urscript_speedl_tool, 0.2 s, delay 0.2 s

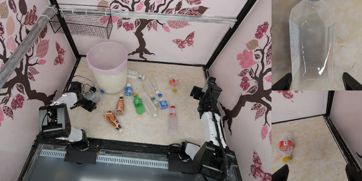R 426 727 470, 29 49 82, 94 0 -33, 89. L -305 895 446, 18 95 26, 85 -2 -52, 82. Camera 935, 1 84 54, 100 -2 0

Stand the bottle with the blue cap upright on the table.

speedl(in_tool([0.000, 0.000, 0.000, 0.00, 0.00, 0.00]), a=5) # right
rq_move(0) # right
speedl(in_tool([-0.009, 0.001, 0.024, 0.02, 0.00, -0.02]), a=5) # left
rq_move(28) # left
